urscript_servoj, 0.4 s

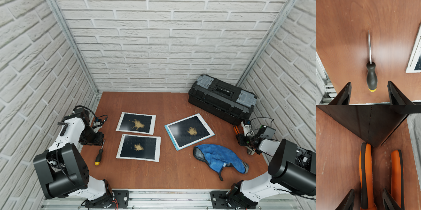R joints -34 94 39 2 -17 -31, 330 -472 23, 63 -8 -77, 0 -99 10, 43. L joints 23 90 65 -65 0 26, 247 406 87, 0 -1 -100, -7 -100 1, 56. Camera -53 65 800, 64 0 -77, 1 -100 1
servoj([-0.6004, 1.6433, 0.6757, 0.0346, -0.3052, -0.5366]) # right
rq_move(138) # right
servoj([0.4060, 1.5685, 1.1282, -1.1345, -0.0017, 0.4594]) # left
rq_move(103) # left

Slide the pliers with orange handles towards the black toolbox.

servoj([-0.5876, 1.6636, 0.6797, 0.0531, -0.2997, -0.5192]) # right
rq_move(141) # right
rq_move(106) # left
